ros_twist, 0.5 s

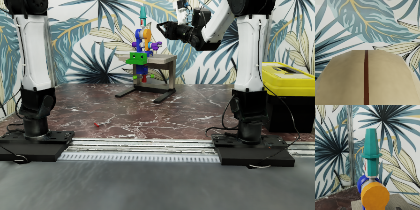R 428 -51 322, 60 78 20, 80 -61 -1, 44. L 444 115 574, 94 -28 19, -31 -94 16, 72. Camera -658 -73 354, 95 4 -32, 4 -100 0

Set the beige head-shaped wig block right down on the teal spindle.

right_twist: {linear: {x: 0.000, y: 0.000, z: 0.000}, angular: {x: 0.00, y: 0.00, z: 0.00}}
right_gripper: {position: 0.044}
left_twist: {linear: {x: 0.047, y: -0.066, z: -0.072}, angular: {x: 0.22, y: 0.26, z: -0.10}}
left_gripper: {position: 0.031}
